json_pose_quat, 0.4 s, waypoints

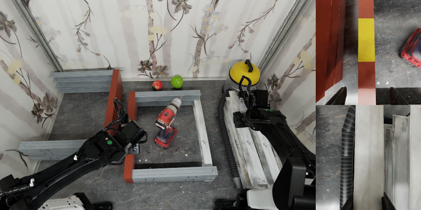R 348 -359 134, 48 -11 -87, 3 -99 14, 34. L 243 140 148, 51 -1 -86, 0 -100 2, 60. Camera -81 20 876, 57 -1 -82, -2 -100 -1
{"right": {"position": [0.348, -0.359, 0.134], "rotation": [0.065, 0.967, 0.031, 0.245], "gripper": 0.034}, "left": {"position": [0.243, 0.140, 0.148], "rotation": [0.008, 0.964, 0.004, 0.265], "gripper": 0.060}}

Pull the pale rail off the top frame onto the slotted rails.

{"right": {"position": [0.339, -0.352, 0.120], "rotation": [0.049, 0.969, 0.041, 0.237], "gripper": 0.000}, "left": {"position": [0.271, 0.153, 0.237], "rotation": [0.196, 0.906, 0.129, 0.353], "gripper": 0.059}}
